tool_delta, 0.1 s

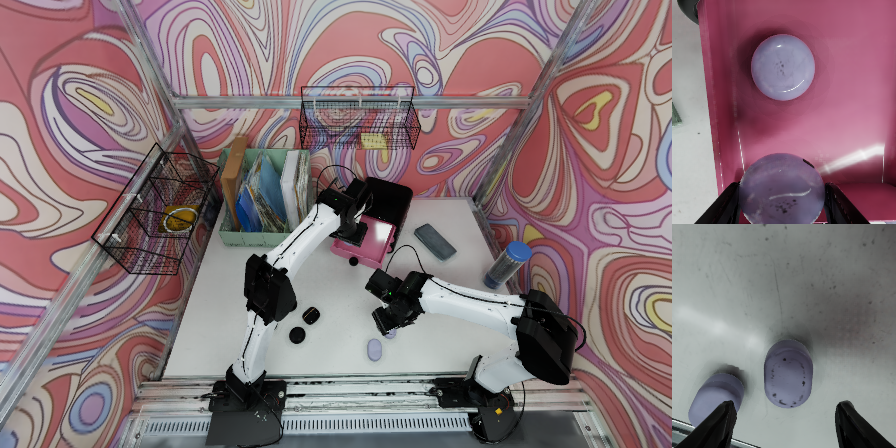R 156 812 302, -5 100 8, 91 1 42, 62. L 42 691 524, 15 94 31, 90 0 -43, 51. Camera 881, 0 77 64, 100 0 0

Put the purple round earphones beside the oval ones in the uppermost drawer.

R499501499499499500501 L501500501500500500484
